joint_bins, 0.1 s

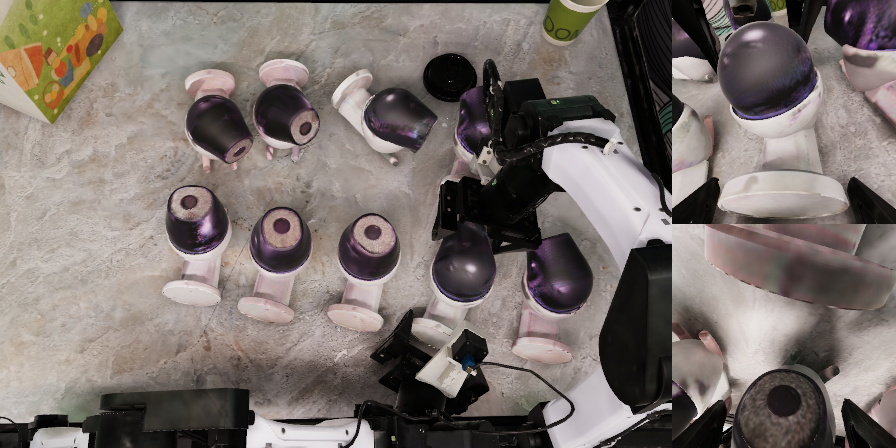R joints 7 101 72 -69 -16 13, 271 -222 77, -17 25 -95, -14 -96 -23, 87. L joints -89 127 75 2 -58 -30, 147 -177 44, 85 -34 -41, -45 -86 -24, 93. Camera -1 -21 828, 37 -3 -93, -1 -100 2

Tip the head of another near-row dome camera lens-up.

128 128 127 128 128 128 223 128 128 128 128 128 128 246
